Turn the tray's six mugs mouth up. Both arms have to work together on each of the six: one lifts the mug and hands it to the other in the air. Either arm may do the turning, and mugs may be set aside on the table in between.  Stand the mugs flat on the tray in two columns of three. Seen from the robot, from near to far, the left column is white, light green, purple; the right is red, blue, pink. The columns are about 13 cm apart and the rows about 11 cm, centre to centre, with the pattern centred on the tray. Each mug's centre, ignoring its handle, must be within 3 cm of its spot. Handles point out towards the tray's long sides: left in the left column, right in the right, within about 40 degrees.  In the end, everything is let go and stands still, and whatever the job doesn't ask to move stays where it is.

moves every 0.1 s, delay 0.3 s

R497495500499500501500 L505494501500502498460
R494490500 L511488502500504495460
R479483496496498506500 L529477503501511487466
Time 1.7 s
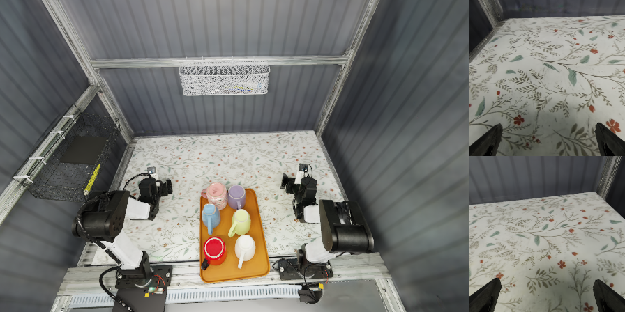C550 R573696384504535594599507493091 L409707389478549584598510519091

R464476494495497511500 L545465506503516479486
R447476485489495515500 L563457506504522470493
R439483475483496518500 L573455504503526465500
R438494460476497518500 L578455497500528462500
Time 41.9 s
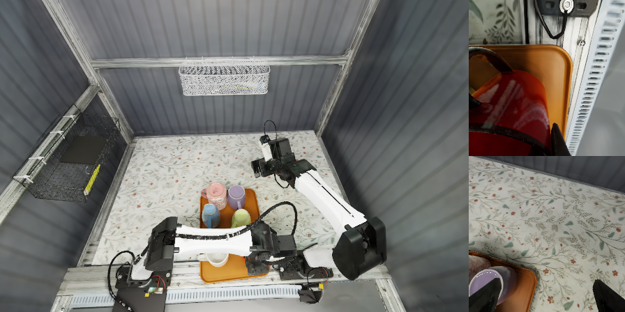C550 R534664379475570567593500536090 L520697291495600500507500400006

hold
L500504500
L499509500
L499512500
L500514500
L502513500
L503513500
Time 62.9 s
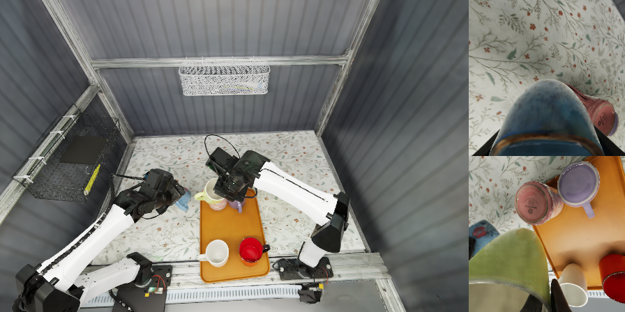C550 R493660336477596516590527466006 L443676355516582555574453549074

R508558475491504485494 L521463523524511488490
R510545480493503488494 L520463517520509491490
R516530484494502489494 L516461514517507493490
R524521484494501488494 L515463512516506494490
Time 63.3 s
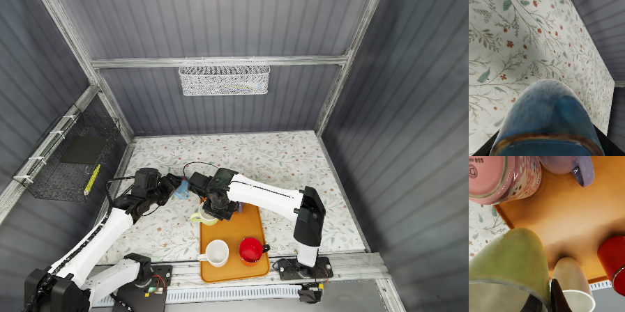C550 R487679327493600504591508460006 L442678366529569567565435539074

R529516484494501486494 L513466510514505494490
R531515483493500485494 L513466510514505494490
R533515483493500484494 L511468509513504495490
R534515483493500484494 L509472508511503496490
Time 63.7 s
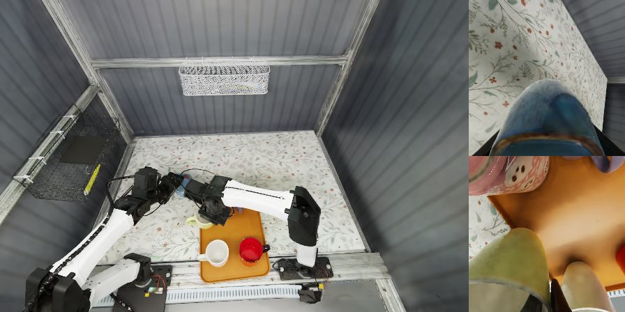C550 R482685327490599505590511458006 L443676367532565569565432534074

R532514484493500485494 L506479507508502497490
R527509487494499487494 L504486505505501498490
R521505490496499490494 L503490504503500499490
R516502493497500492494 L502492502
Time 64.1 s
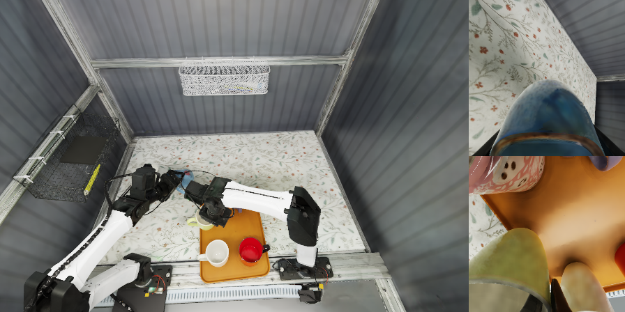C550 R484687326492600503590508457006 L445671368536558573563427526074

R513501494498500494494 L501494502
R509501496498500496494 L499497502
R505501498 L498500501
R503500500 L498501500
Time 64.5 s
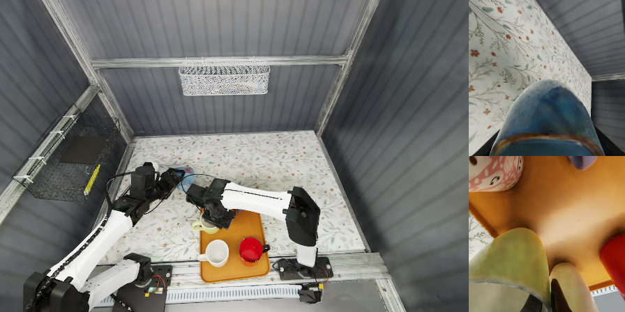C550 R488688324499600500590501457006 L446668369538555574563425523074

R501500500 L498501500
L498501500
hold
hold
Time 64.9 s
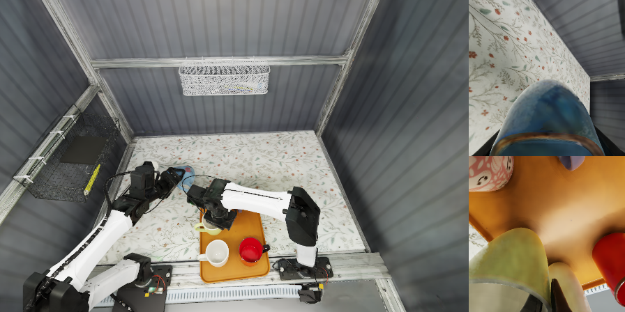C550 R490688323502600499590498457006 L446668369538554575562425523074

hold
hold
hold
L500502499
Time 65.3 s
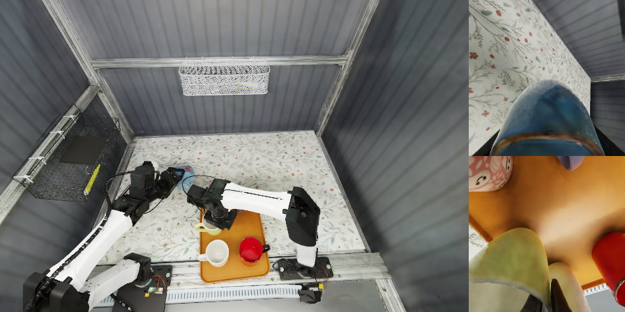C550 R490688323502600499590497457006 L446667370538554575562425523074

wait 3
R502505499 L500502499
R504509497
R504511497
R500507499
R496503502502500504494
R494502502502500504494
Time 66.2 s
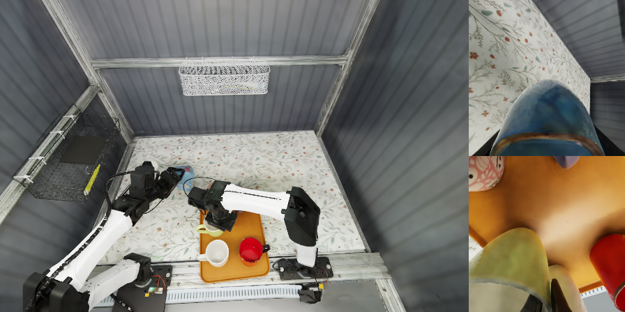C550 R491691322505600498590495457006 L446667370537554575562425523074

R495502502502500504494
R495504502502500503494
R495504502502500503494
R495504502501500503494
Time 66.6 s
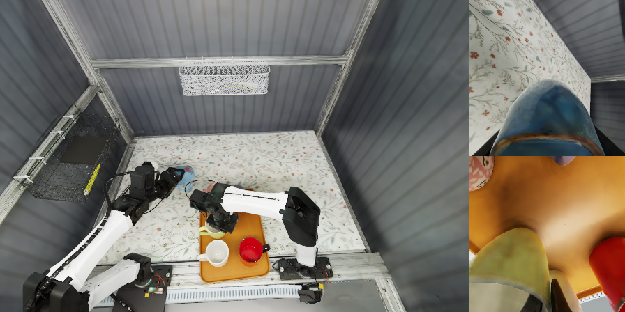C550 R492694322505600497590494457006 L446668370537555575562425524074

R496504501501500502522
R496504501501500502522
R496504501501500502517
R500503500
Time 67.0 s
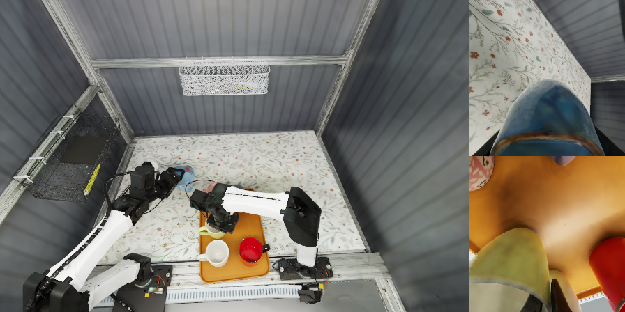C550 R492694322504600498590495457008 L446668370537555575562425524074

hold
hold
R501491500
R500482500
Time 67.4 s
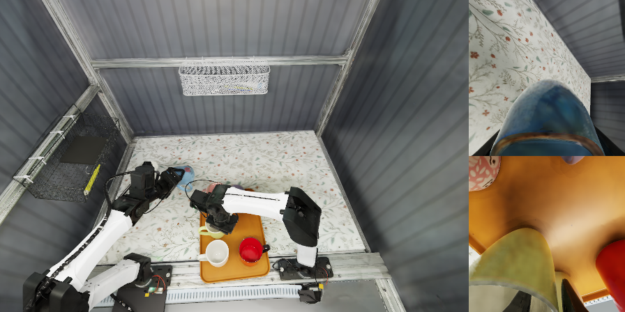C550 R491695322502600499590498457027 L446668370537555575562425524074

R500460500
R498441500
R500436500501500502511
R506441498500500502511
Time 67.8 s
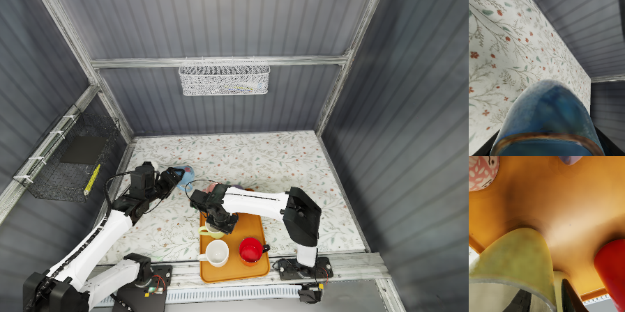C550 R491695322503600499590497457027 L446668370537555575562425524074

R506460501499500507506
R502471506498500515500
R494483517500498527500
R487492529502497536500
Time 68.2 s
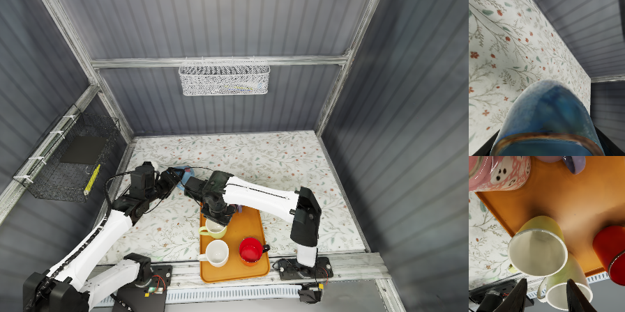C550 R488676323497600501590503457037 L446668370537555575562425524074

R478495536506495543500
R468490541509494548500
R464481544513493552500 L505497502503503496490
R464471546516494553500 L509493505505506493490
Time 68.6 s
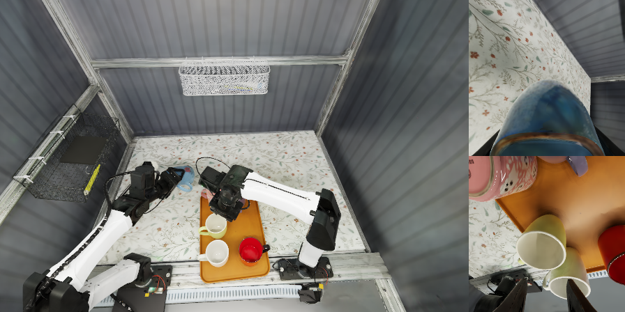C550 R491674328477597498587519454037 L446668370537555575562425524074

R469461544518494553500 L520482507512512485490
R473452543520494553500 L528474508517518477490
R481444538521493552500 L532466501520524471490
R488438533521492551500 L535456494523529467490
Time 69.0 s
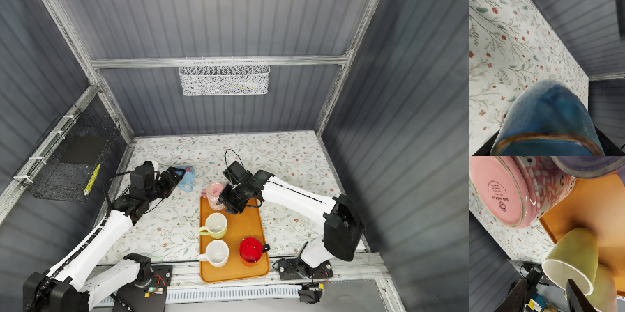C550 R490678339441581503571553453037 L448666370541552575561423520074

R497433524520490548500 L537448478522534465490
R504431517520488546500 L537445464521537465490
R511434508520485540500 L541451458516535471490
R516440500520484535500 L545460457513531477490
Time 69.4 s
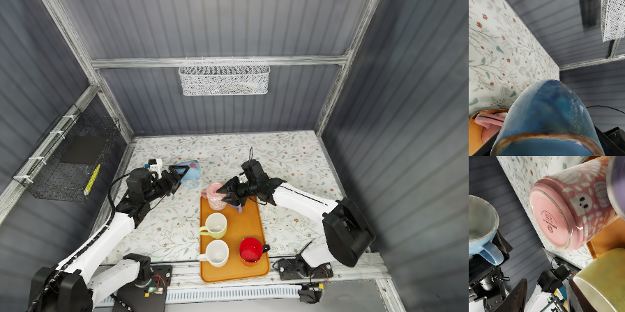C550 R489676348416554509546578457037 L454662371561532572544410502074

R514452495518484526500 L543473469509522486490
R512464491515486519500 L538485479506513492490
R506473491512489512500 L520493492503505495490
R503479493510493508500 L507496500502500497490
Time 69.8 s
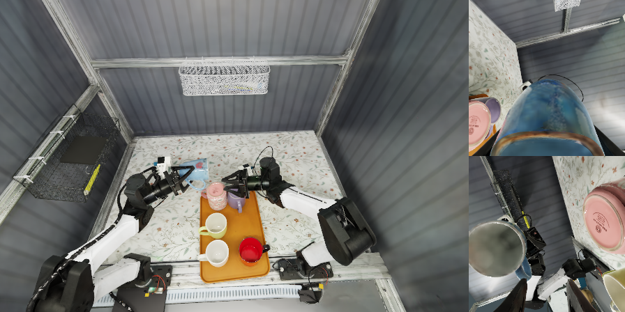C550 R494665354402520508516593466037 L465649363585500553513403480074

R501485496509495506500 L498497505502497498490
R501489499507497504500 L496497505501497498490
R501492500506498503500 L496498505501497498490
R502493501506499503500 L497498504501498499490
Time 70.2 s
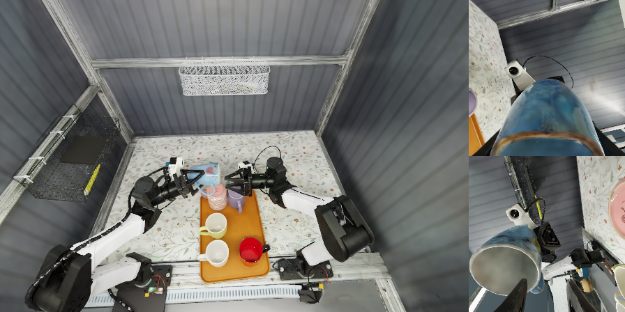C550 R496659353400505499506596474037 L476646356592493539504403475074

R501494502505500502500 L498499503
R501495502504500502500 L498501502
R500497501 L498501502
L498501501
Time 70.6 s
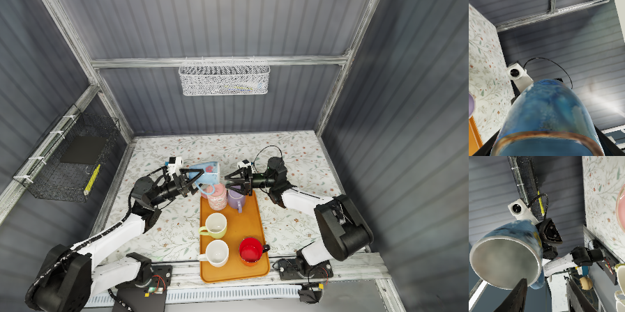C550 R497657352400503497504597477037 L476645356591492540503403475074

L499502501
hold
hold
hold
